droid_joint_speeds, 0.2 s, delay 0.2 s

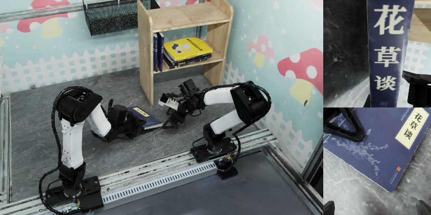R joints 16 55 19 -18 -31 -30, 197 -158 66, 34 63 -70, 85 -53 -7, 92. L joints -54 104 29 50 11 -86, 224 -52 55, 38 -82 -43, 20 -38 90, 9. Camera -726 236 1018, 70 -28 -66, -36 -93 1

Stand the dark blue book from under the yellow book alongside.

[0.01, -0.01, 0.03, -0.05, 0.02, -0.01, 0.00, -0.02, -0.01, 0.00, -0.03, -0.04, 0.01, 1.00]
